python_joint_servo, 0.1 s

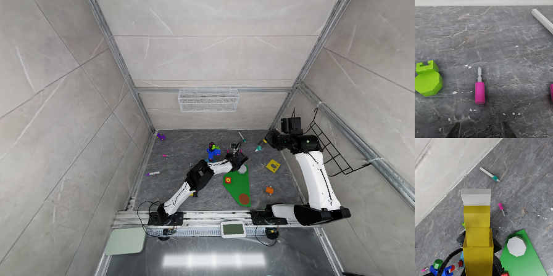R joints 5 77 100 -69 0 46, 329 -276 368, 69 8 -72, -45 -73 -51, 17. L joints -57 142 107 -14 -46 -37, 427 -122 63, 85 2 -53, 1 -100 -3, 34. Camera -122 65 910, 65 -1 -76, -1 -100 0
right.servo_j([0.092, 1.342, 1.739, -1.209, -0.008, 0.808])
right.gripper.move(0.017)
left.servo_j([-0.987, 2.472, 1.874, -0.253, -0.811, -0.650])
left.gripper.move(0.034)

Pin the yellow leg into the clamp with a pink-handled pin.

right.servo_j([0.092, 1.346, 1.733, -1.212, -0.007, 0.808])
right.gripper.move(0.000)
left.servo_j([-0.969, 2.513, 1.929, -0.241, -0.817, -0.655])
